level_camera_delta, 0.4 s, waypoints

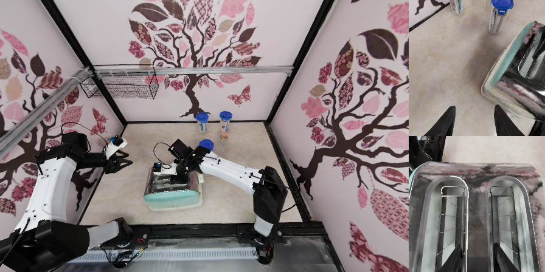R -156 619 259, -59 80 -7, -9 1 100, 36. L -351 544 320, 56 70 45, 63 -1 -77, 47. Camera 796, -1 77 64, 100 1 0

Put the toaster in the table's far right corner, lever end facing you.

R501466499500501503464 L500500500500500500499
